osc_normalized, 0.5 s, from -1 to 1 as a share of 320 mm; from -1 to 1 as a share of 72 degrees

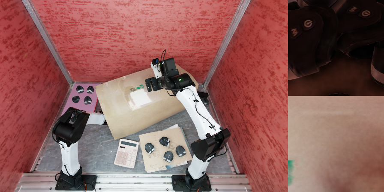R 426 -109 337, 68 31 -66, 41 -91 0, 90. L 416 50 27, 44 -67 -60, -83 -56 1, 65. Camera -122 -45 878, 64 -1 -77, 0 -100 1

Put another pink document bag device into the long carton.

[0.000, 0.000, 0.000, 0.000, 0.000, 0.000, -0.99, -0.040, 0.035, 0.064, -0.052, -0.053, -0.038, -0.45]
